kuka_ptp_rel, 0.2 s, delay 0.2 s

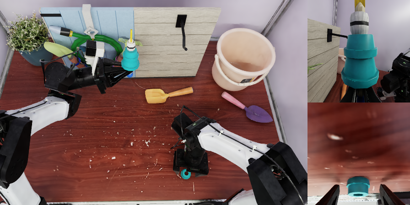R joints 33 92 46 -58 -12 40, 132 -175 22, -34 3 -94, -15 -99 2, 61. L joints -18 108 59 71 64 -30, 385 31 285, 14 -98 16, -98 -11 19, 11. Camera -7 -7 861, 44 -6 -90, -2 -100 5

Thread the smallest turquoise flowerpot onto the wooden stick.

R: PTP_REL {A1 0.06, A2 0.13, A3 0.07, A4 0.09, A5 -0.01, A6 0.08}
R: GRIP(61.6)
L: GRIP(0.0)
